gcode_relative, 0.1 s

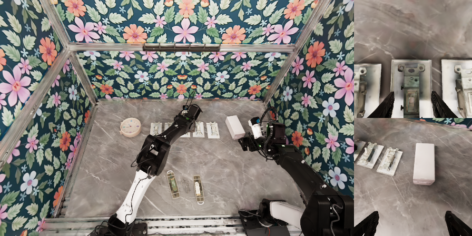R 326 -308 150, 68 12 -72, 17 -99 -1, 91. L 506 -21 35, 54 -5 -84, -9 -100 0, 51. Camera -108 106 923, 61 -8 -79, -11 -99 2

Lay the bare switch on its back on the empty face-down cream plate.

T1 G91 G1 X0.0 Y0.0 Z0.0 A0.0 B0.0 C0.0 S91.5
T2 G91 G1 X-0.3 Y0.3 Z6.6 A0.0 B0.0 C0.0 S51.6
